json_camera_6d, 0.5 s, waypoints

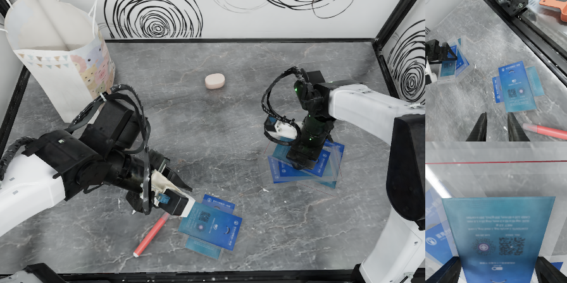R 237 31 780, 3 49 87, 48 -77 42, 79. L -58 100 571, 71 41 57, -46 89 -6, 24. Camera 721, 1 -47 -88
{"right": {"position": [0.237, 0.031, 0.780], "rotation": [-0.879, -0.404, 0.255, 0.477, -0.774, 0.417], "gripper": 0.079}, "left": {"position": [-0.058, 0.100, 0.571], "rotation": [0.535, 0.218, -0.817, -0.456, 0.888, -0.062], "gripper": 0.024}}

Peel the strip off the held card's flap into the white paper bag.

{"right": {"position": [0.191, 0.014, 0.719], "rotation": [-0.993, -0.083, 0.085, 0.108, -0.932, 0.347], "gripper": 0.065}, "left": {"position": [-0.058, 0.100, 0.570], "rotation": [0.532, 0.221, -0.817, -0.457, 0.888, -0.057], "gripper": 0.024}}
